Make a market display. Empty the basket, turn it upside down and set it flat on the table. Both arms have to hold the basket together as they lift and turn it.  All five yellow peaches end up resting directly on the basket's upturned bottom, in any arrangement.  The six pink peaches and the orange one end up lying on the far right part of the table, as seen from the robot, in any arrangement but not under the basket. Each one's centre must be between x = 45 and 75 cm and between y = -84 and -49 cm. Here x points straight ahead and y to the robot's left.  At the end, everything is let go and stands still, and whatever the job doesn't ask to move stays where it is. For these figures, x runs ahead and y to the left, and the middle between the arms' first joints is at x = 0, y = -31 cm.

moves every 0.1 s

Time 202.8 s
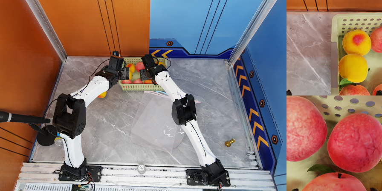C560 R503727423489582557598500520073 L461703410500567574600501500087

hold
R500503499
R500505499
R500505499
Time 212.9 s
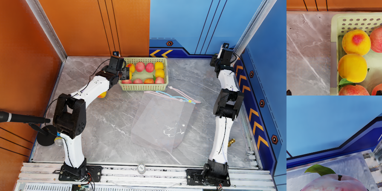C560 R619721449524553581596499472055 L461703409499568574600501500087

R501501504
R501500504502499501500
R501500504
R501499504502499501500
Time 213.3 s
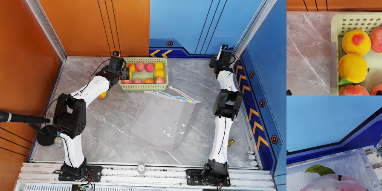C560 R619725448524555580596498472055 L461703409499568574600501500087

R501498504
R501497504
R501496504503499501500
R501495504503499501500
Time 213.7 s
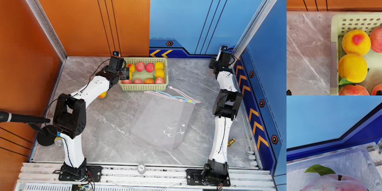C560 R619727448524556580596498472055 L461703409499568574600501500087

R501494504503499501500
R501492504503499501500
R501489505504499501500
R501488505504499500500
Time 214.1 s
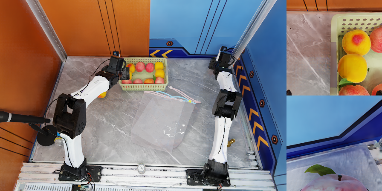C560 R619728448524556579596498473055 L461703409499568574600501500087

R501488504504499500500
R501490504503499501500
R501492503503499501500
R501492503
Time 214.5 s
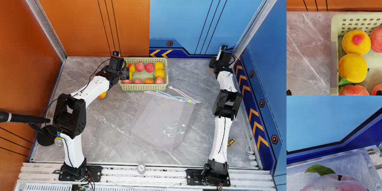C560 R619726449523554581596499473055 L461703409499568574600501500087

R501498501
hold
hold
hold
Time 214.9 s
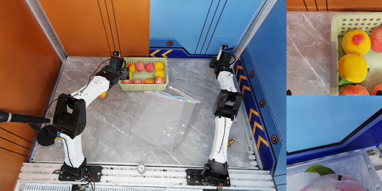C560 R619725449522554581596500474055 L461703409499568574600501500087

R500499500500500500532
R500499500500500500532
R500499500500500500520
hold
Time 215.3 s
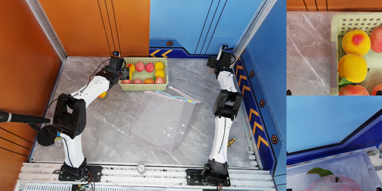C560 R619725449522554581596500474086 L461703409499568574600501500087

R499491495
R498483491
R497473486
R497454486
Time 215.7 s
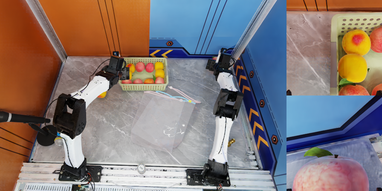C560 R618729446521559578597500474086 L461703409499568574600501500087

R496429486504498499500
R494417485504497498500
R483429480502496499500
R473450475499495499500
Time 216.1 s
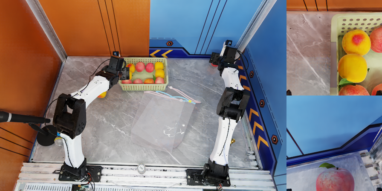C560 R616708442521554582597500475086 L461703409499568574600501500087

R463471472495495500500
R469486481495496500500
R463491483496495499500
R460492481496496499500
